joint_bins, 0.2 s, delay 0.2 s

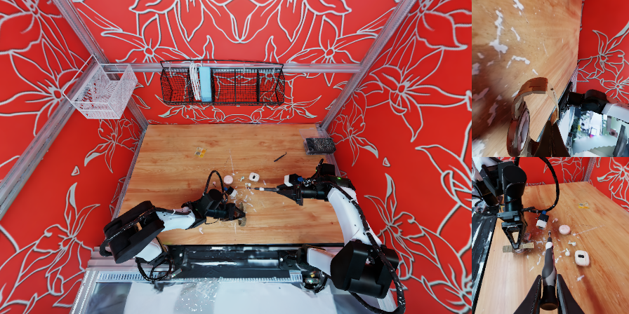R joints -9 80 56 -63 -63 -86, 248 -192 182, 17 88 -44, 98 -18 0, 16. L joints -48 96 29 33 36 -65, 168 -43 58, -1 -90 -44, -6 -44 90, 3. Camera -3 -15 850, 51 1 -86, 4 -100 1

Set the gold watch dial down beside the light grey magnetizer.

128 128 128 126 129 126 0 128 128 128 128 128 129 61
